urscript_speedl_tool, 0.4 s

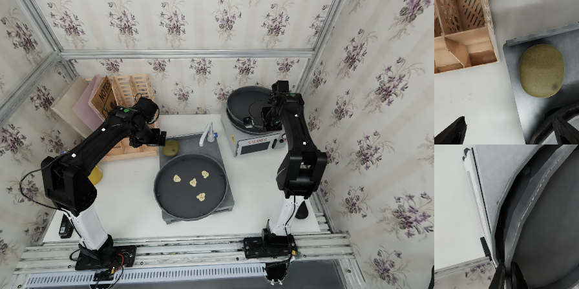R 223 625 603, -7 91 42, -12 -42 90, 5. L -259 660 525, -1 94 33, 100 0 0, 87. Camera 844, 2 78 62, 100 -2 0

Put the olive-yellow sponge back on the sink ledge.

speedl(in_tool([-0.001, -0.014, 0.027, 0.04, -0.01, 0.00]), a=5) # right
rq_move(255) # right
speedl(in_tool([0.000, 0.000, 0.000, 0.00, 0.00, 0.00]), a=5) # left
rq_move(0) # left
